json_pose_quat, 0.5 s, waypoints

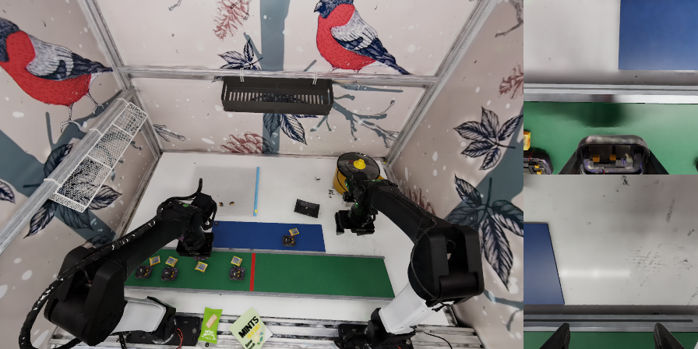R 299 -267 82, 0 0 -100, 0 -100 0, 64. L 204 233 69, -2 1 -100, 2 -100 -1, 49. Camera -82 29 809, 66 2 -75, 4 -100 1
{"right": {"position": [0.299, -0.267, 0.082], "rotation": [0.000, -1.000, -0.001, 0.001], "gripper": 0.064}, "left": {"position": [0.204, 0.233, 0.069], "rotation": [0.003, -1.000, -0.008, 0.011], "gripper": 0.049}}

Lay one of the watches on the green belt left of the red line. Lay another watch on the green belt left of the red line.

{"right": {"rotation": [-0.002, -1.000, 0.006, -0.002]}, "left": {"position": [0.189, 0.259, 0.056], "rotation": [0.003, -1.000, 0.010, 0.004], "gripper": 0.039}}
